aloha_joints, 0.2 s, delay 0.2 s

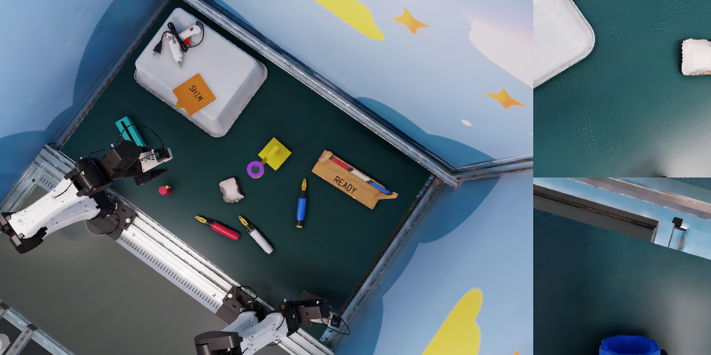R joints -41 64 18 -17 16 27, 134 -483 15, 14 -49 -86, -96 -30 1, 27. L joints -18 58 58 -55 10 12, 237 194 212, 49 -34 -81, -56 -83 1, 48. Camera 313 -144 1471, 6 4 -100, 58 -81 0
[-0.320, 1.008, 1.008, -0.952, 0.174, 0.217, 0.52, -0.708, 1.117, 0.308, -0.294, 0.286, 0.466, 0.30]

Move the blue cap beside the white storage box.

[-0.319, 0.971, 1.018, -0.959, 0.192, 0.218, 0.53, -0.708, 1.112, 0.303, -0.301, 0.277, 0.471, 0.00]
